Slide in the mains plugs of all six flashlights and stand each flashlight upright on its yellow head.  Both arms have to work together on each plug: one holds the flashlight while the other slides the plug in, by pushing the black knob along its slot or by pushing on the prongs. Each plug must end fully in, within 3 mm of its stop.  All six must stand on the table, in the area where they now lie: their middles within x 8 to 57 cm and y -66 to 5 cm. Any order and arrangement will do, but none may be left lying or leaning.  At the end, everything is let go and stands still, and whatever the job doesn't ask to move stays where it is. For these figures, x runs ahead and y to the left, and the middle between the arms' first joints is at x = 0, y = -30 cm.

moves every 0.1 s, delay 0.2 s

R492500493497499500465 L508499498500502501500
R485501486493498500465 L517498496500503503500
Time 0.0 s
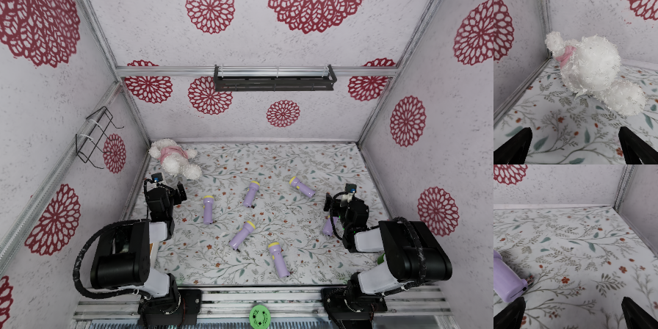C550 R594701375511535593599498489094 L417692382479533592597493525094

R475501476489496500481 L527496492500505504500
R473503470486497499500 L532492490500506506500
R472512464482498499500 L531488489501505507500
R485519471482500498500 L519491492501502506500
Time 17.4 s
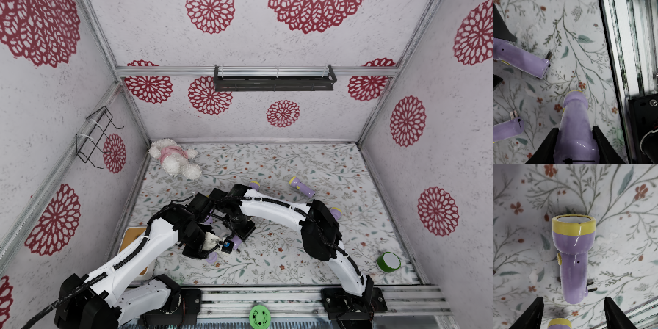C550 R491705335502600503575500434058 L466693314524597498475504403037

R502500501 L499498490495500499490
L499499493496500500490
L500500496
hold
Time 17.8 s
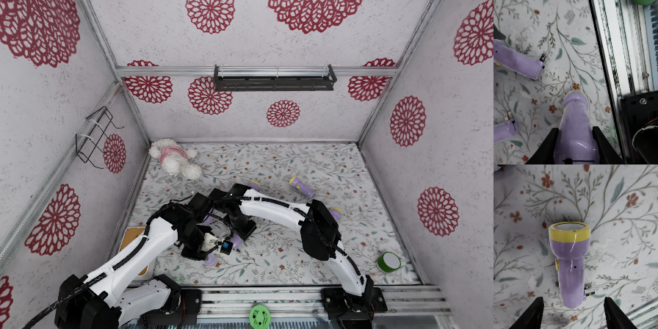C550 R492705336505600504574499433058 L465692312525597494475500403037

hold
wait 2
R498514500500499501500 L500505501
R497527501500498501500 L500510501502500500490
R497541501 L500515500
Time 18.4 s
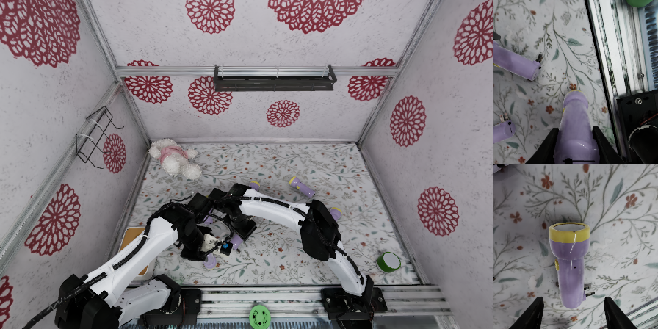C550 R492705336505600504574499433058 L465692311525597492475499403037

R497548502500497500500 L499519499
R495539502500497501500 L499516500
R494528502501497503500 L500511502
R494514502502497503500 L500507502
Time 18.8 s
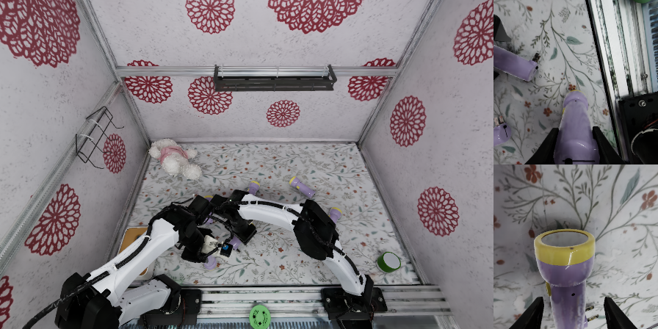C550 R493718336507600502575496434058 L465696311524597492475498403037

R496506501501498503500 L499505501
R497503501501498502500 L499505500501499501523
R499503500 L498505499501499501523
R500502499 L498505499501499501521
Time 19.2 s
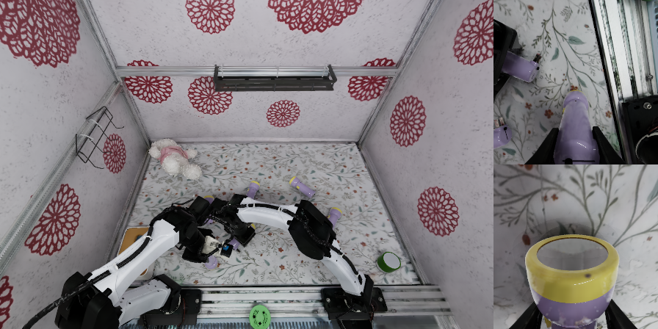C550 R492720336505600504575499434058 L465697311525597493475500403038

R501502499 L498504499
R501502499 L498502500
L498502501
L498502500
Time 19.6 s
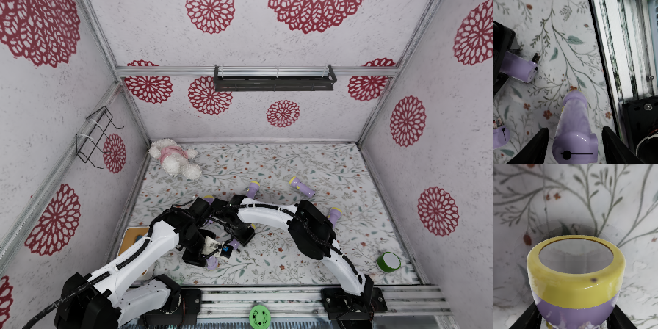C550 R492721336505600504576499435058 L465698311525597493475500403059

L498501500
hold
R500499499500500500460 L498492501
R500499499500500500460 L498484501
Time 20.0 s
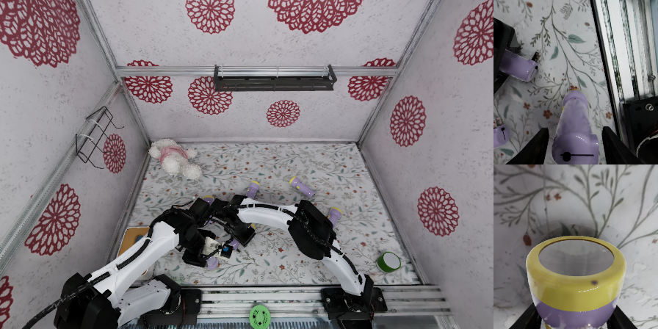C550 R492721336505600504576499435058 L465698311525597494475500403059

R502493498499500500460 L498469501
R503487498498500500465 L498457502
R503486499498500500465 L497464500
R506471500497500503465 L502475501501498498500
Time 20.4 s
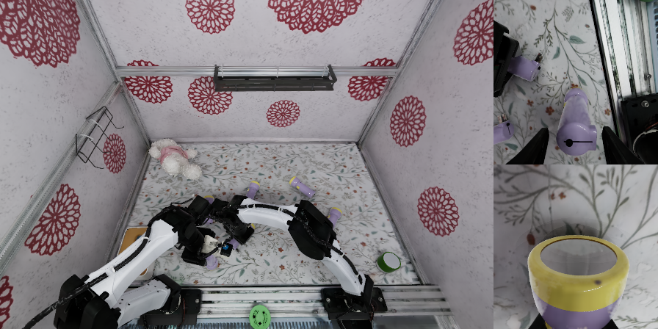C550 R491721337504600505576500435035 L466691312525597496476502403059

R507457502496501506490 L508484502501495496500
R506450504496501508490 L513485506503494495500
R508447508494501512490 L524484515507489490535
R509450509493501515490 L534485521510485487535
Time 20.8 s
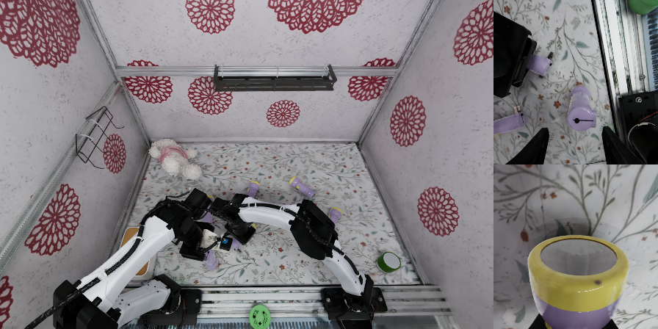C550 R493716336503600501577499436035 L466686313526596498479503402059

R509456508491501517490 L539485526513482483519
R510461506490500517490 L540487528514480482500
R507466504490499518490 L536489529514478482500
R505470502490499518490 L534489529514477482500
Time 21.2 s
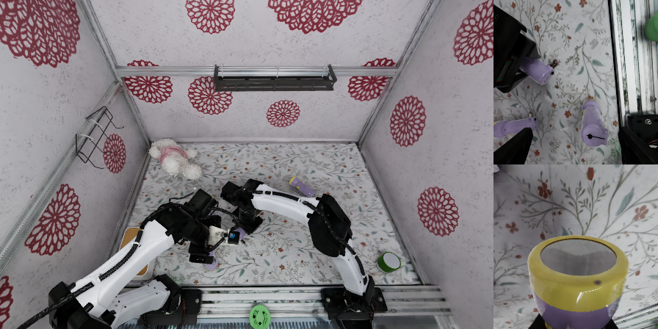C550 R497705340490599494575504434035 L476683317537592511492515401093

R501476500493499515490 L525489525512482485500
R497475501493499516490 L523487525512482485500
R495475502494499516490 L521487524513483485500
R495476503495500516490 L519488521512485486500
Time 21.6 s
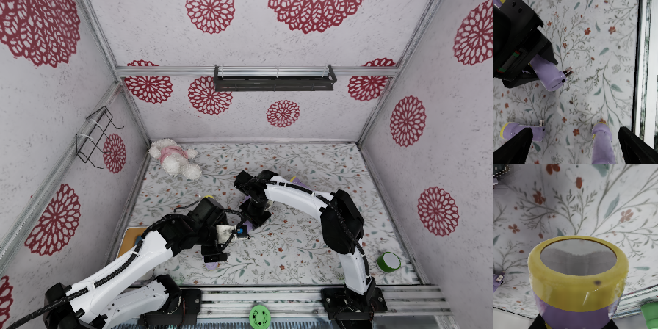C550 R501701340480597485574505433035 L483682322545585527511525404093

R497476504495500516490 L517487520512485486500
R495476503496500516490 L516485520512485486500
R494476504496500516490 L516486519512485486500
R494478503497500514490 L513486517510488488500
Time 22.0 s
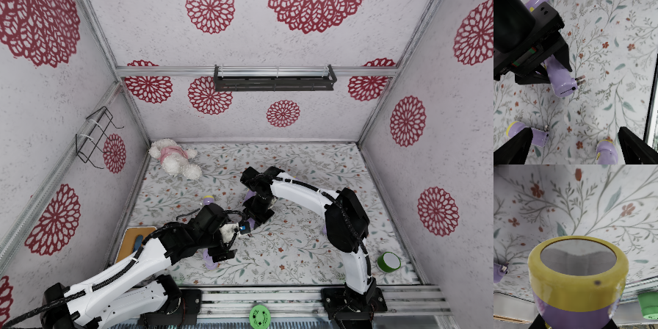C550 R501700341472594479573507432035 L487682324548579538524530408093

R494477503496500515490 L512485518512486486500
R494477503495500517490 L512484517514483484500
R494478503496500516490 L511485515513485486500
R494478503497500515490 L509483516512486486500
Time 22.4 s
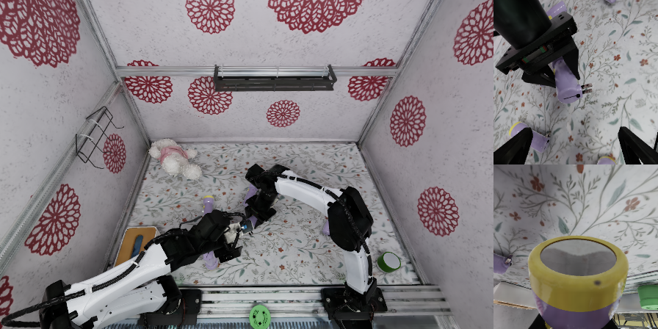C550 R502698341463589474572510431035 L490682326550571550537535414093

R493478503498500515490 L507481517511486486500
R492478502499500513490 L505484514509489489500
R493479503500500511490 L505484511507493491500
R493479503501500509490 L505485511506495493500
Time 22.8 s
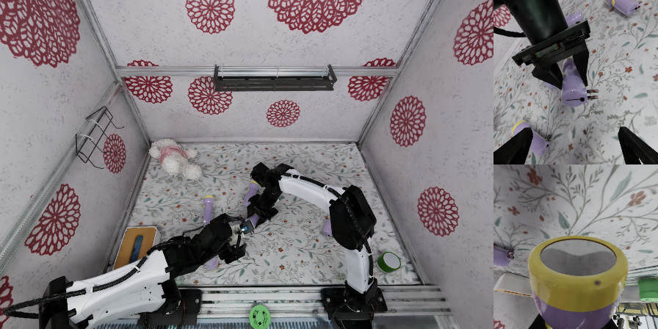C550 R502697341456585470571512430035 L491682328549563560548538421093

R493480503501500508490 L504487509505497494500
R494481503502500507490 L504489507504497495500
R494481504502500507490 L504490506504498496500
R495483504502500507490 L503491505503498496500
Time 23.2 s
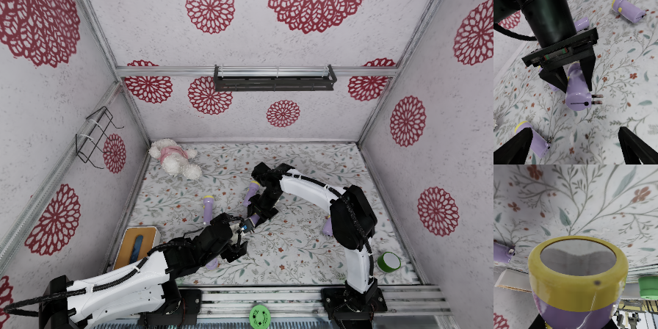C550 R502697341455584469571512430035 L491680329549560563551538423093

R496487504501501505490 L502494504502499497500
R496492503501500503490 L502496502
R497497502
R498499502
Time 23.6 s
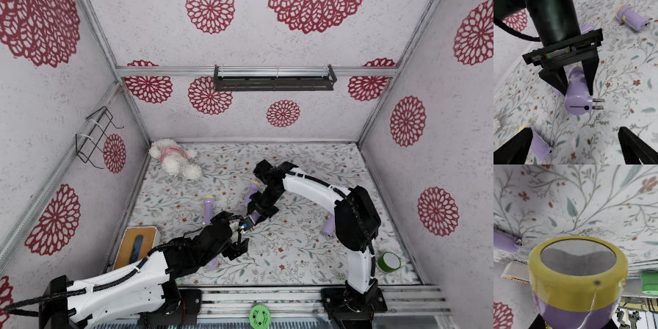C550 R501693341450581470569517430035 L492678330550556565554539425093

hold
hold
hold
R500502500
